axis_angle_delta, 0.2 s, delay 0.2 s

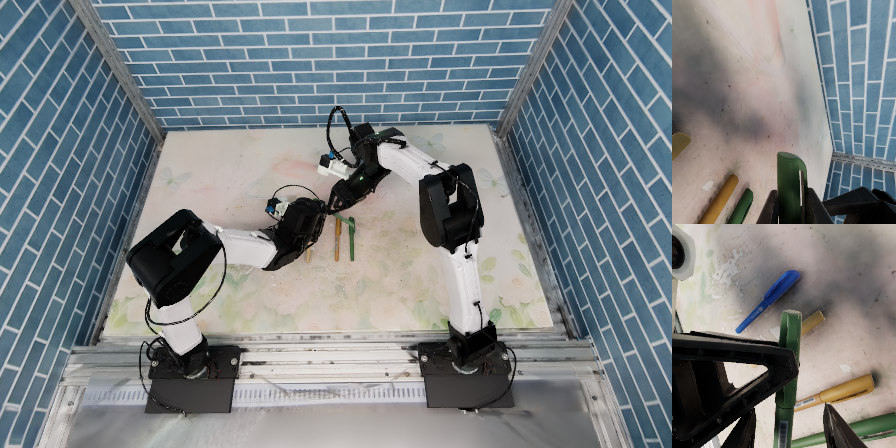R 368 -19 104, -20 64 -74, 68 -46 -58, 41. L 375 19 99, 85 -29 -44, 37 -27 89, 16. Camera -182 -33 898, 53 1 -85, -1 -100 -2

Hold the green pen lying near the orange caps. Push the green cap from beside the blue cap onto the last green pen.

right position: -0.1 -3.1 3.2; rotation: -0.66 0.66 0.36 1.4; gripper: 4.2
left position: 0.6 2.3 -0.2; rotation: 0.90 0.44 -0.03 4.0; gripper: 0.0
